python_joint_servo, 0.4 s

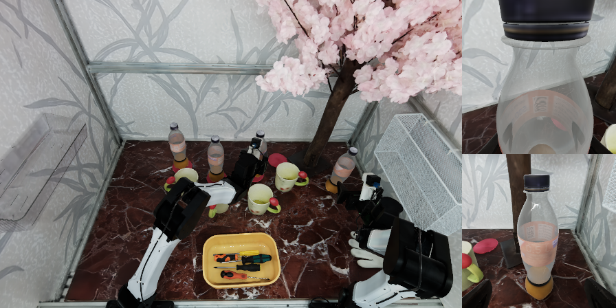R joints -26 90 23 58 -29 -4, 386 -405 150, 99 5 -14, 5 -100 0, 94. L joints -39 133 89 36 -19 -2, 536 -69 153, 92 -36 -14, -36 -93 0, 62. Camera -142 51 886, 67 -1 -74, 1 -100 2
right.servo_j([-0.458, 1.571, 0.404, 1.018, -0.503, -0.072])
right.gripper.move(0.094)
left.servo_j([-0.687, 2.314, 1.556, 0.626, -0.325, -0.037])
left.gripper.move(0.062)

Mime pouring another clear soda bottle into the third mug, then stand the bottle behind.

right.servo_j([-0.411, 1.676, 0.504, 1.030, -0.461, -0.062])
left.servo_j([-0.686, 2.336, 1.553, 0.650, -0.325, -0.033])
left.gripper.move(0.021)
